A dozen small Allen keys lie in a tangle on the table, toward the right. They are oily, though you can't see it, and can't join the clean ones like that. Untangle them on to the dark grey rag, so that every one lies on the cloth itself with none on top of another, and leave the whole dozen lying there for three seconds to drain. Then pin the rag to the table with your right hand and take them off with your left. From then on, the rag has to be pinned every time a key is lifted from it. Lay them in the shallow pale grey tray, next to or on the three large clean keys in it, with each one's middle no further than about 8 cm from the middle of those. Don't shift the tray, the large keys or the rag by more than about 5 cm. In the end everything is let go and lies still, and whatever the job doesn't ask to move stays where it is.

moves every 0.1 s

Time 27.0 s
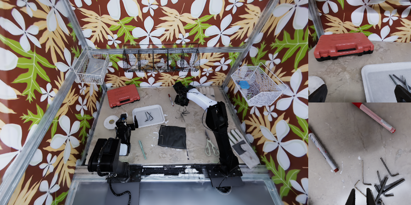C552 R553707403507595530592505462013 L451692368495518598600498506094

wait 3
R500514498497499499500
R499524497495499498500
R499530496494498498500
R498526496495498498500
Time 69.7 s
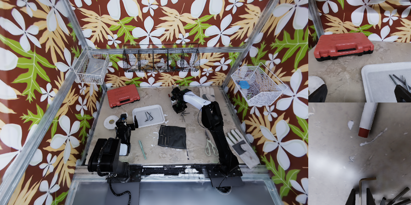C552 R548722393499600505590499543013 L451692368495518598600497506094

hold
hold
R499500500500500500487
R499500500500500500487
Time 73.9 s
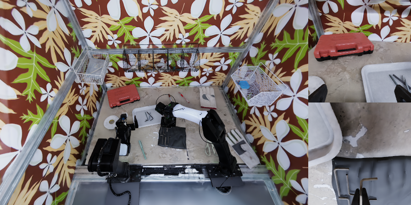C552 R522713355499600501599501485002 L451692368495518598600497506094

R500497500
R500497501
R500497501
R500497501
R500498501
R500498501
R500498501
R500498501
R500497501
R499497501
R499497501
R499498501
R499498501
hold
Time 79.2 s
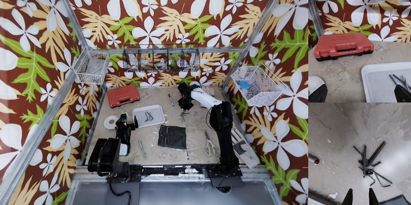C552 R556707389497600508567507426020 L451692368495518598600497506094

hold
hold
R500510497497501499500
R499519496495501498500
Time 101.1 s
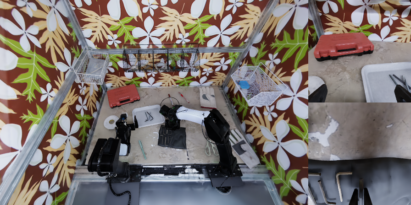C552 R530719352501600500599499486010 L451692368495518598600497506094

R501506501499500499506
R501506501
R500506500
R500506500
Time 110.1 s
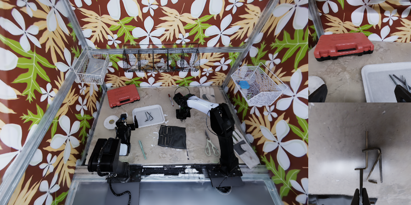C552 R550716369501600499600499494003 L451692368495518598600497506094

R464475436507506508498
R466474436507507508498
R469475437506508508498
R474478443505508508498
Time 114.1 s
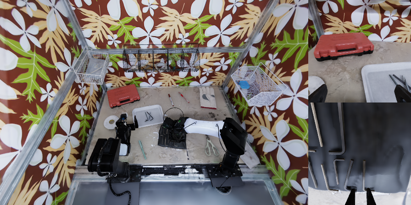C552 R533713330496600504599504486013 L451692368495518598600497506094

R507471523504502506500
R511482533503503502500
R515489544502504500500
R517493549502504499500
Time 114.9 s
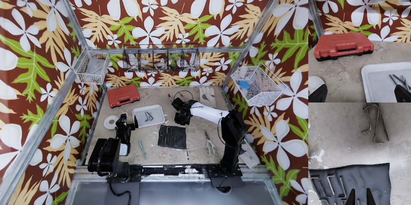C552 R545707359495599509595508471013 L451692368495518598600497506094

R524499544499501499500
R522499538499501499500
R516499526
R511499517498499500500
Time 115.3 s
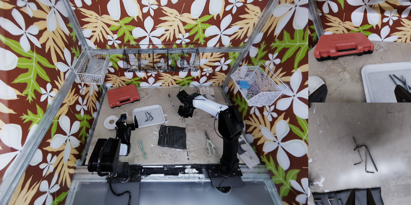C552 R553707374496599511594507466013 L451692368495518598600497506094

R505499507
R501499502
R499500498
R498500498
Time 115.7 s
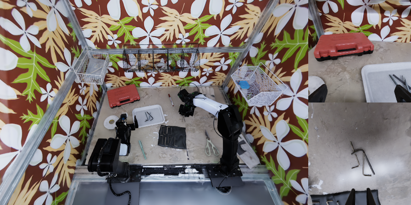C552 R555707375497599510594506466013 L451692368495518598600497506094

R498500498
R498500498
R498500499
R498499499
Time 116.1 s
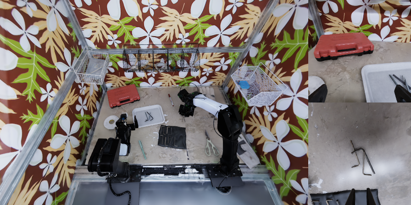C552 R554707375497600509594506468013 L451692368495518598600497506094

hold
hold
hold
hold
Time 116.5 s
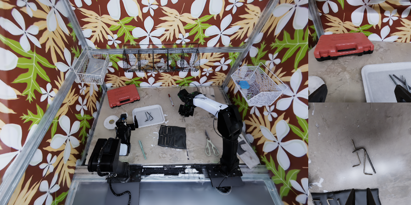C552 R554707375496600508594507468013 L451692368495518598600497506094

hold
R501512500498500498500
R501523498496501497500
R502530497494501496500
R502526497495501496500
R501521499496501497500
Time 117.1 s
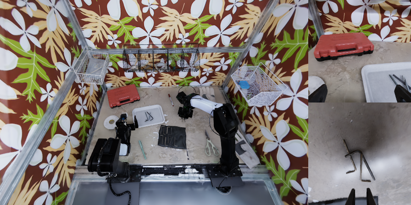C552 R555715374500600501595501468013 L451692368495518598600497506094

R500516500
R500514501499501499500
R500512501
R500512500499501499500
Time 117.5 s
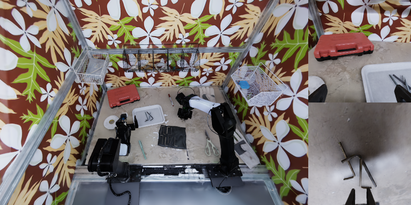C552 R555718374500600500595500468013 L451692368495518598600497506094

R500513500
R501514499498501498500
R501513499
R500509500
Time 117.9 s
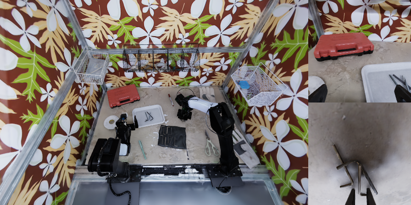C552 R555722373502600498595498468013 L451692368495518598600497506094

R500505501
R500503500
R500503500
R500503500
R501503499
R501503499
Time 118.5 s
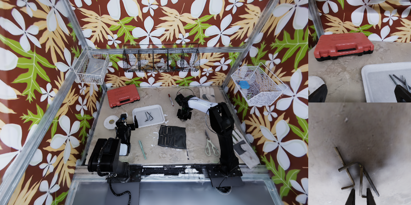C552 R555722374501600498595498467013 L451692368495518598600497506094

R502503499
R502503498
R503503498
R502502498
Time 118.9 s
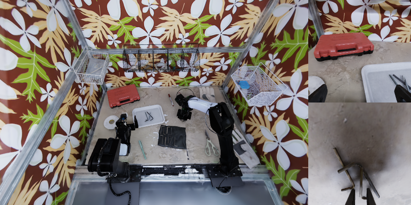C552 R555722374501600498594498467013 L451692368495518598600497506094

R502501498
R502501498
R502501498
R502501499
R502501499499500499486
R502501499499500499486
R501501498
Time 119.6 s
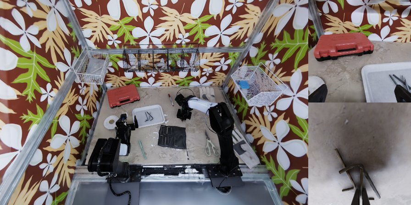C552 R555723374501600499594498467002 L451692368495518598600497506094

R501501498
R501501498
R502501498
R501501498
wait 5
R500495500501500501498
R499489500
R499478501503500503498
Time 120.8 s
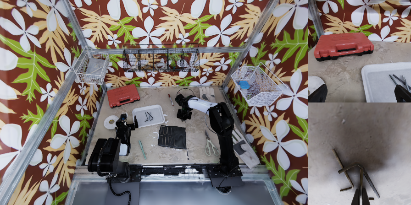C552 R555723374502600499594498467002 L451692368495518598600497506094

R499467501505500504498
R492459500508499506498
R485452499510498507498
R472456491510497508498
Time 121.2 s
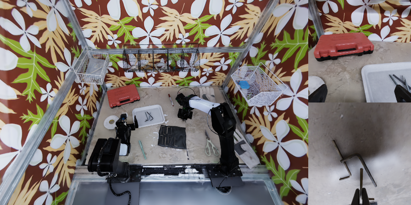C552 R556719372502600499594497467002 L451692368495518598600497506094

R460465480508496507498
R447475467505494506498
R441480459504494506498
R438480453504495506498
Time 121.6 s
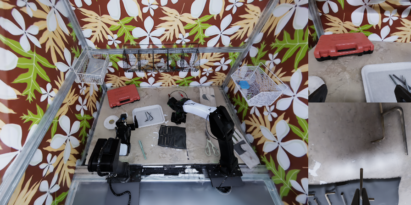C552 R539715361501600501597499475002 L451692368495518598600497506094

R437480449504496507498
R438480447503497507498
R440480447503497507498
R445480452503498506498
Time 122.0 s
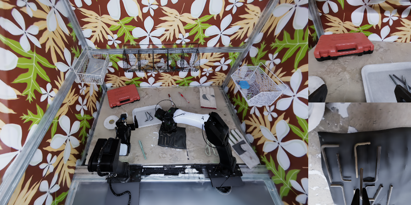C552 R521714342500600501599500484002 L451692368495518598600497506094

R448482456502498506498
R460491466501500504498
R470497473501500502498
R481499486
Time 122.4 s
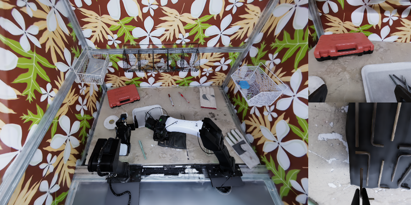C552 R509715330501600500599499487002 L451692368495518598600497506094

R487498495501502503498
R490493501502502504498
R490490504502501505498
R490489504502500505498
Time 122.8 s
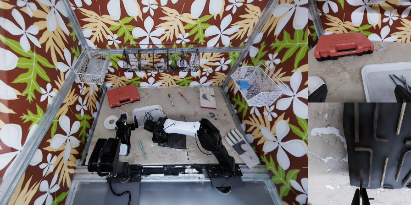C552 R509716328502600499599498486002 L451692368495518598600497506094

R490488504502500505498
R490488504502500505498
R489487504502500505498
R491489503502500505498
R494491502502500504498
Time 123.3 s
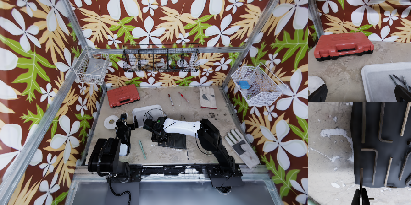C552 R507715329500600500599500486002 L451692368495518598600497506094

R497494500501500503498
R497494501
R497494500
R498494500
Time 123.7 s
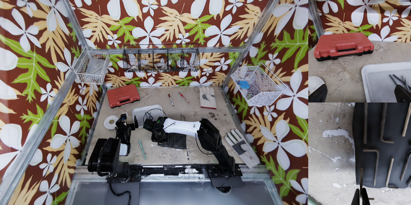C552 R507715330499600501599501486002 L451692368495518598600497506094

R499495500
R500495499
R501498499
R502501499
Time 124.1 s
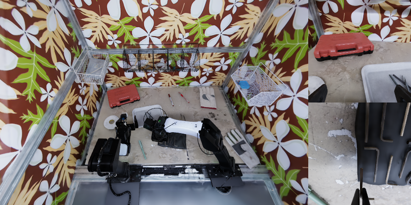C552 R506713330497600502599503486002 L451692368495518598600497506094

R501503498
R501503499
R501502499
R501502499
R500502499
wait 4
R500507499500500499498
R500513499499500498498
R500518498499500496498
R501523499498500495498
R502525499498500495498
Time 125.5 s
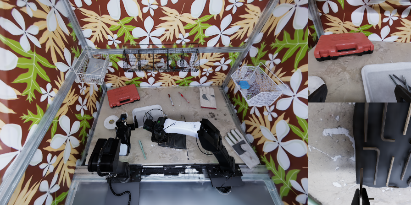C552 R507716329500600501599500486002 L451692368495518598600497506094

R501521500498500496498
R500513501499500498514
R500510500499500498511
R501509500499500498508
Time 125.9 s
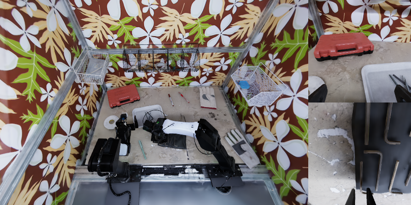C552 R506718329500600500599500486013 L451692368495518598600497506094

R501510500
R501509500
R501509500
R501502500500500499500
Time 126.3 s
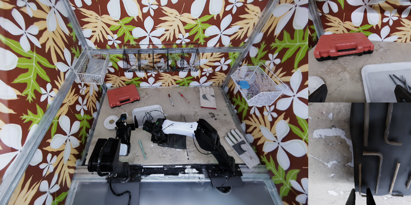C552 R507720329502600500599498486013 L451692368495518598600497506094

R499493501501500501500
R498479502502500504500
R498467502503500506500
R501459507504499508500
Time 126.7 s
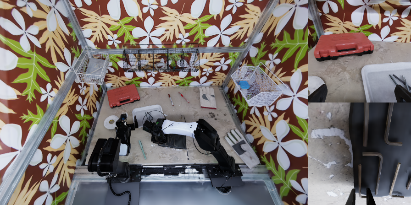C552 R507719329501600500599499486013 L451692368495518598600497506094

R505452513505499509500
R516460526505498507500
R528474536504496503500
R542487548504494499500
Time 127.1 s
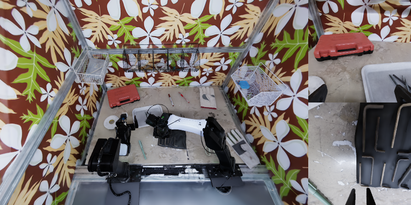C552 R510710336495600504599506487013 L451692368495518598600497506094

R548491554505492498500
R552489558506489499500
R554485561507488500500
R557483563507486501500
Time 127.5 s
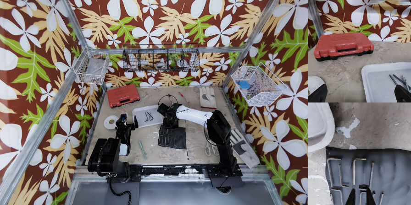C552 R528711354498600503600502491013 L451692368495518598600497506094

R558484562507486500500
R557486555507485500500
R554486550506485500500
R547486542506485500500
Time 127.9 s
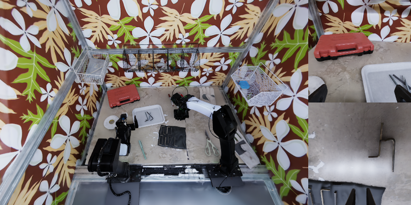C552 R548711371499600505600501498013 L451692368495518598600497506094

R541486537505486501500
R528486528505488501500
R518486522504490502500
R509490512503493501500
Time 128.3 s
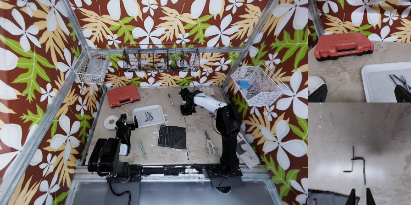C552 R559709379498600508600501505013 L451692368495518598600497506094

R503492507502495501500
R501494503502496501500
R500494503501498501500
R500494503
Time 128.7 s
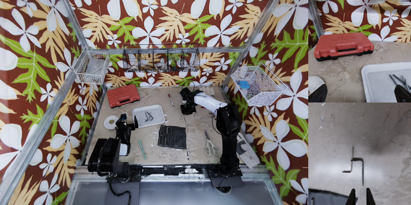C552 R559709379498600508600501508013 L451692368495518598600497506094

R500494503
R500494502
R499495501
R500496500
